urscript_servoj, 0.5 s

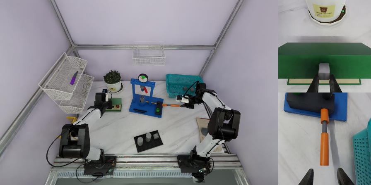R joints -10 100 76 -51 -30 -91, 380 -287 115, 30 44 -85, 95 -16 25, 39. L joints 0 84 47 -8 0 0, 399 300 109, 71 0 -71, -1 -100 0, 16. Camera -117 57 869, 63 -1 -77, -1 -100 0
servoj([-0.1788, 1.7536, 1.3307, -0.8926, -0.5183, -1.5890]) # right
rq_move(148) # right
servoj([-0.0021, 1.4728, 0.8290, -0.1332, -0.0082, -0.0033]) # left
rq_move(211) # left

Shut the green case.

rq_move(147) # right
servoj([-0.0013, 1.3972, 0.5326, 0.2509, -0.0078, -0.0032]) # left
rq_move(214) # left
